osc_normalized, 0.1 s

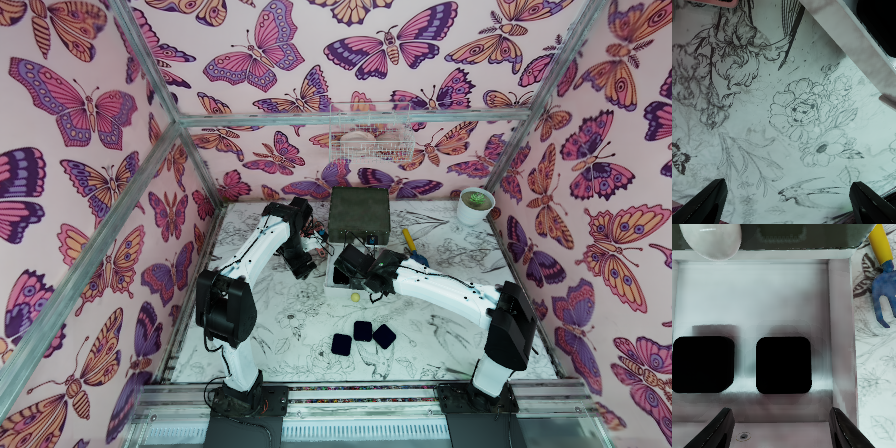R 291 -28 157, 51 -5 -86, -9 -100 0, 66. L 335 188 154, 2 0 -100, -81 -59 -2, 82. Camera -105 61 898, 63 0 -78, -1 -100 -2

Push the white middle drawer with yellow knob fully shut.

[-0.072, 0.031, -0.011, 0.004, -0.062, -0.004, -0.20, 0.000, 0.000, 0.000, 0.000, 0.000, 0.000, -0.78]
